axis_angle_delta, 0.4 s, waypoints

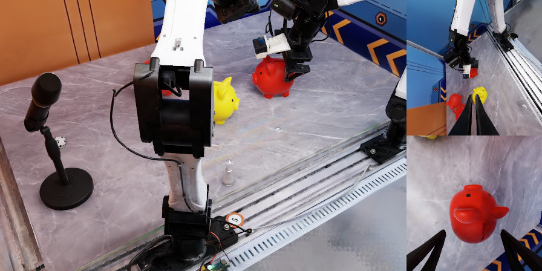R 316 -181 103, 39 1 -92, 87 -34 36, 94. L 180 51 375, 14 -79 -60, -82 25 -52, 7. Camera -416 520 712, 64 -39 -66, -52 -86 0

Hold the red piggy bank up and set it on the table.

right position: 1.1 0.2 -2.3; rotation: 0.93 0.01 0.38 0.9; gripper: 9.5
left gripper: 0.8
